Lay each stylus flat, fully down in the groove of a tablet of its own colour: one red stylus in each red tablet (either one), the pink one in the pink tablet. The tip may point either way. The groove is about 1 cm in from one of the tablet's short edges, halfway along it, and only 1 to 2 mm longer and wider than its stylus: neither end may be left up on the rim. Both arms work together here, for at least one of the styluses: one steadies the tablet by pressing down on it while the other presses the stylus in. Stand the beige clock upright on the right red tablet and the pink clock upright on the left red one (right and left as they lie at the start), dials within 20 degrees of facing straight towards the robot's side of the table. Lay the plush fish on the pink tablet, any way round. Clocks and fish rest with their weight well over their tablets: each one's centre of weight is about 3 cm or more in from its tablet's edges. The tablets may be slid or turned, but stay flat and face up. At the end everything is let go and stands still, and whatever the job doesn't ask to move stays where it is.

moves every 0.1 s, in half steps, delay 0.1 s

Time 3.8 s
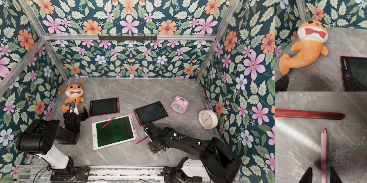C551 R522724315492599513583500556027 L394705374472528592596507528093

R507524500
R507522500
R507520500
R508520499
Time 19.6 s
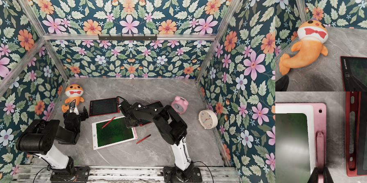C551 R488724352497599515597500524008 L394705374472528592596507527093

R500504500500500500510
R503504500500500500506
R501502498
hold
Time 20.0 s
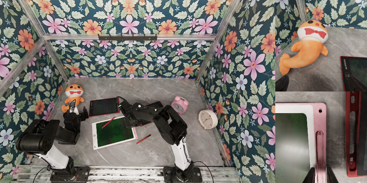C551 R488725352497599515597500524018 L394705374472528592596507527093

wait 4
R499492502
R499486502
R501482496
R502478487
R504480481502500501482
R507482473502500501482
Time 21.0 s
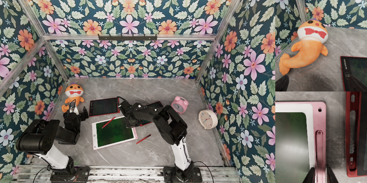C551 R489725351497599514597499524005 L394705374472528592596507527093

R503484475502500501495
R498486482
R495492489
R497496493
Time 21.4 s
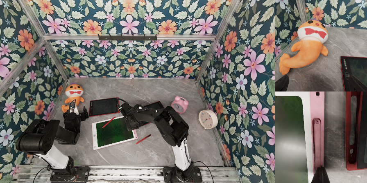C551 R490725348498599514597499525000 L394705374472528592596507527093

R497502493
R497506493
R495506497
R494506501
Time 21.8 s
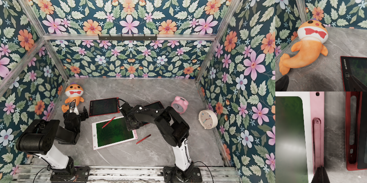C551 R490725348497599514597499525000 L394705374472528592596507527093

R495506504
R493506507
R490506510
R491506513
R492506511
R493506510
R493506507
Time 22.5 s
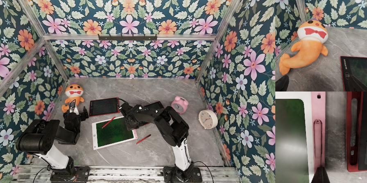C551 R490725349497599514597499525000 L394705374472528592596507527093

R493506507
R494506508
R494506508
R495506507
R495506504
R497506505
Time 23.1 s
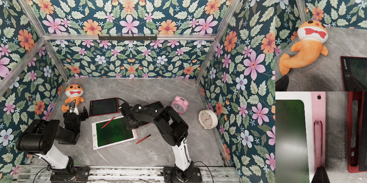C551 R489725349497599514597499525000 L394705374472528592596507527093

R497506505
R498506503
R498506503
R499506502
R498506503
R499506502
R499506502
R499506502
R498506503
R496502502
R496500502
R495492504
R497486505
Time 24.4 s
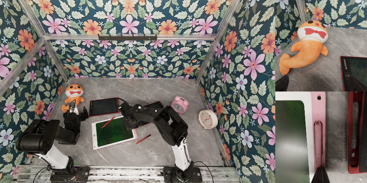C551 R489725350497599514597499525000 L394705374472528592596507527093

R501464496
R505442486
R509428477500502500524
R511414474502502501524
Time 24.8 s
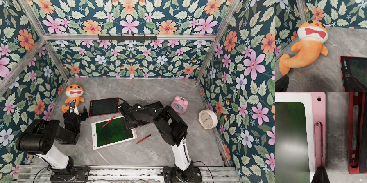C551 R489724350497599514597499525003 L394705374472528592596507527093

R506422477503500502517
R504436483
R504454488
R505462489
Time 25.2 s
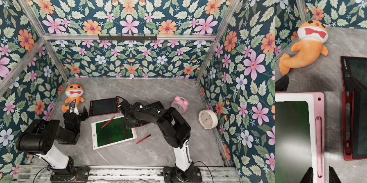C551 R489719348497599514597499525024 L394705374472528592596507527093

R504462491
R504462491
R500464493
R500474497
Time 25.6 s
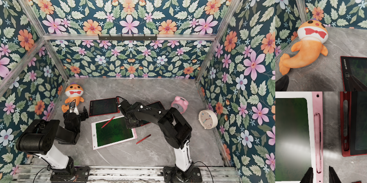C551 R490715347497599515597499525024 L394705374472528592596507527093

R500488500
hold
R503504500
R502504501
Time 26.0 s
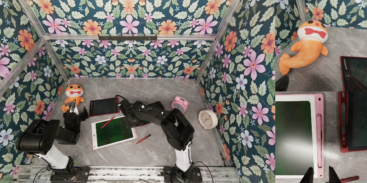C551 R490713347497599515597500525024 L394705374472528592596507527093

R500504500
hold
R500504500
hold
R500504500
R500504500
R501504498
R514498512 L510500497493502503495
R529492525496502499500 L519498494485504504495
R556482556493502500491 L541494487469510510484
R579472583491502499491 L557490482452516515487
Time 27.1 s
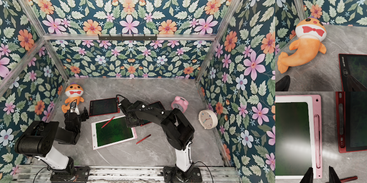C551 R492713349497599515597499523022 L396705373474531591596509525086

R590474595487500498489 L567504474437520519479
R593488590482496497494 L569532461422524523486
R594506581478492497495 L565562446411526525479
R596512575476492495500 L565568436407530527486
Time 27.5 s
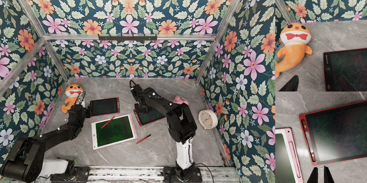C551 R506707367498599515599500516008 L410697374484546587598518509060

R593516576478490497500 L565560433412534524482
R592518577478490499500 L568554435416538522489
R589528575478492499495 L569560434417542517486
R590536573477492501495 L570558432419546514491
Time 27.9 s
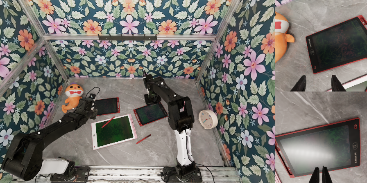C551 R522707384501600509599498514003 L423702369492573567595526483038

R572538551478492499500 L570552432423550509490
R554536531479492502500 L572546433428552505494
R526526501482490502500 L571544435432552499500
R505516489485490504500 L571544435435552495500
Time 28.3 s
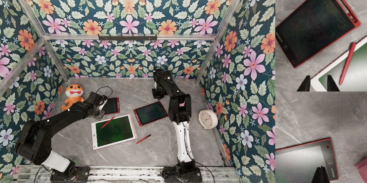C551 R535711397502600504599497513000 L435708364502591540586519453027

R498514482488492504500 L553534442446542496500
R495514487489494505500 L540524450459534496500
R494514491492496504500 L522514459472522498500
R496514492492496504500 L509506470481514499500
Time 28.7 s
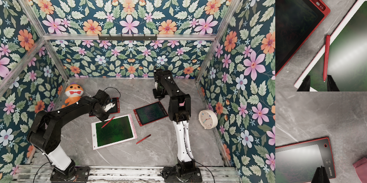C551 R536711396503600501599497515000 L443712359509598519575506435027

R496514492494496505500 L503504478486508500500
R498512496495498504500 L501504481487504501500
R500506497 L500504486490504500500
R501504498 L500504486492502501500
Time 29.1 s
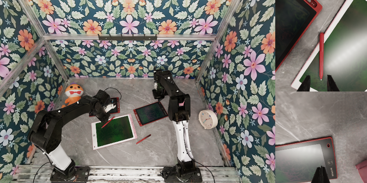C551 R535713395501600498599500517000 L444712357511598514573502432027

L499502487492502501500
L499500492
L501500496
hold
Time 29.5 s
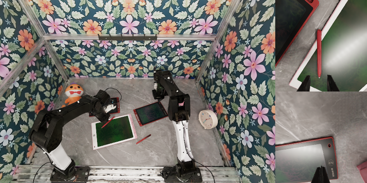C551 R535713395500600498599500517000 L444713356510599511572500431027

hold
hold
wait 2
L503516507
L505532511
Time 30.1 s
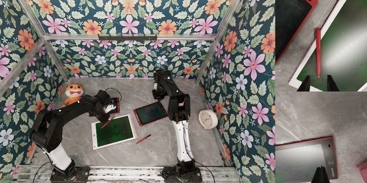C551 R535713395500600498599500517000 L443713355510599510572500431027

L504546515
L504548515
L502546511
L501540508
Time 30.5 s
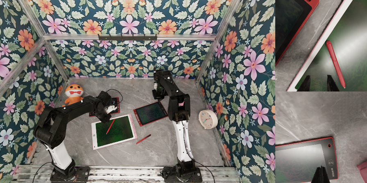C551 R535713395500600498599500517000 L444718357510599510572500431027

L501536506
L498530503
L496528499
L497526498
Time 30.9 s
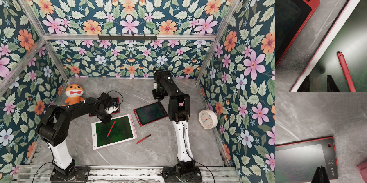C551 R535713395500600498599500517000 L445723358510599510572500431027

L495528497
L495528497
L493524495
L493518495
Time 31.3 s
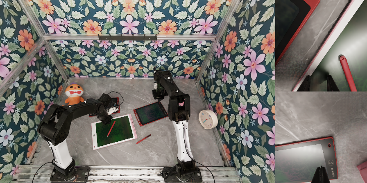C551 R535713395500600498599500517000 L445726359510599511572500431027

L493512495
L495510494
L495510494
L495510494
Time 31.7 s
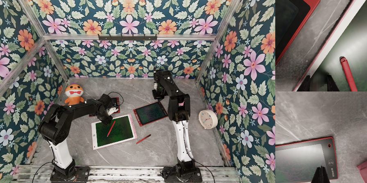C551 R535713395500600498599500517000 L445726359510599511572500431027

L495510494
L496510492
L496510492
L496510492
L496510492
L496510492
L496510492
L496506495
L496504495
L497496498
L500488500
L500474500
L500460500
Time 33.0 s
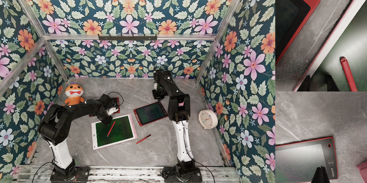C551 R535713395500600498599500517000 L445726358510599511572500431027

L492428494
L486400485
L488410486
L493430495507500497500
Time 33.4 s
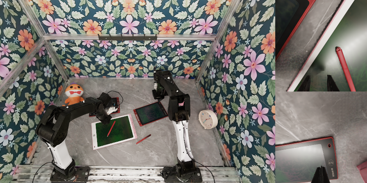C551 R535713395500600498599500517000 L444720357509599509572500431027

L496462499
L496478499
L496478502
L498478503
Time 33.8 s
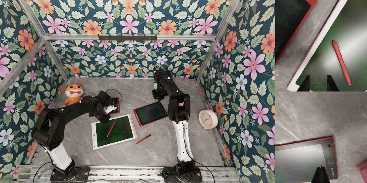C551 R535713395500600498599500517000 L444716356510599510572500430027

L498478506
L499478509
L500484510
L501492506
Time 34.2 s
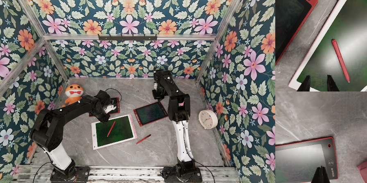C551 R535713395500600498599500517000 L443713356510599511572500430027

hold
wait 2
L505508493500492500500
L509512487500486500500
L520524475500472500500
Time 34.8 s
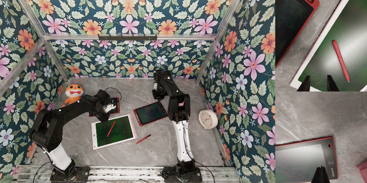C551 R535713395500600498599500517000 L443713356510599511573500432027

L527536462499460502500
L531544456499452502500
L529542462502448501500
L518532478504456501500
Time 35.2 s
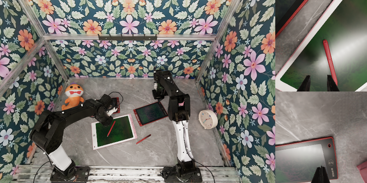C551 R535713395500600498599500517000 L448717350509599510582499443027

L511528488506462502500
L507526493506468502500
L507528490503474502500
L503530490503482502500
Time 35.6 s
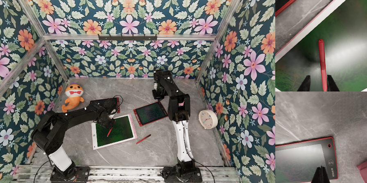C551 R535713395500600498599500517000 L451720347507599513591499459027

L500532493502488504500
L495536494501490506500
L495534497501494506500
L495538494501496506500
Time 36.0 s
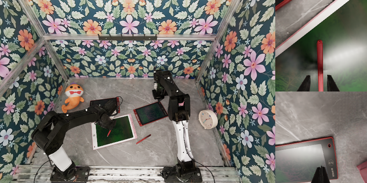C551 R535713395500600498599500517000 L452722347508599515593498463027

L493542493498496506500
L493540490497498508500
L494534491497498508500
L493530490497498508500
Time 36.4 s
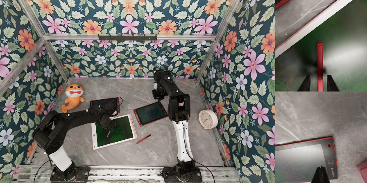C551 R535713395500600498599500517000 L452723348508598516593498464027

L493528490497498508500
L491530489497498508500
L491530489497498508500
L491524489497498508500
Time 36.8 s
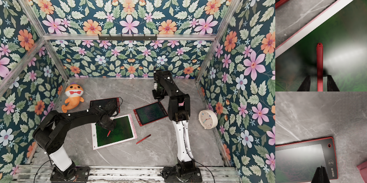C551 R535713395500600498599500517000 L452725347507599516593499464027

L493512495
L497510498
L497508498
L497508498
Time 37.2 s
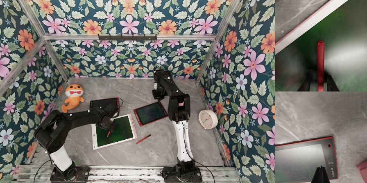C551 R535713395500600498599500517000 L452726347505599516593500464027

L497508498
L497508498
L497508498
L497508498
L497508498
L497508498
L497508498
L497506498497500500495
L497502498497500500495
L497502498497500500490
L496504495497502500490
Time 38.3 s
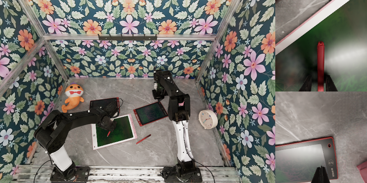C551 R535713395500600498599500517000 L452726347505599516593501464021

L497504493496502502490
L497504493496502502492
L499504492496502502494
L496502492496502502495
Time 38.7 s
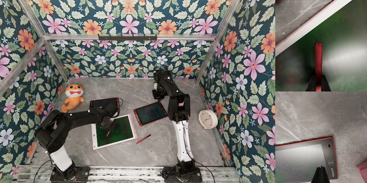C551 R535713395500600498599500517000 L452726347505598516593501465009

L496504492496500502495
L496504492496500502495
L496502492496500502505
L496502492
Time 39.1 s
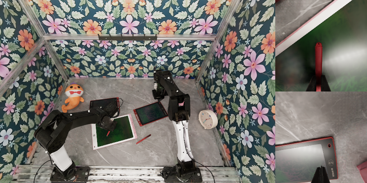C551 R535713395500600498599500517000 L452726347505598516593501465008

L496502495
L496502495
L496502495
L499502494
L499502494
L498502496
L496502495
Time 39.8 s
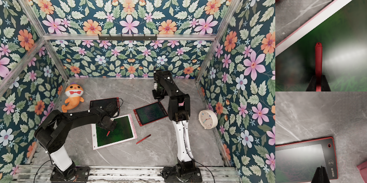C551 R535713395500600498599500517000 L452726347505599516593501465009

L496502495
L498502496
L498502496
L498502496
R500532500 L498500496
R500566500 L500496497
R501572498 L500486500
R502554501 L502476501
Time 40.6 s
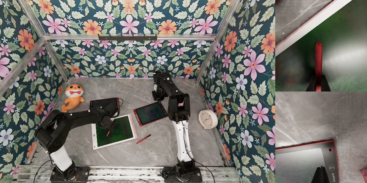C551 R535720393501600496599500517000 L452726347505599516593501465009

R499532509 L505460503
R499532504 L513444506502496497500
R501530498 L557436533507478493500
R501530496 L602430560514462488500
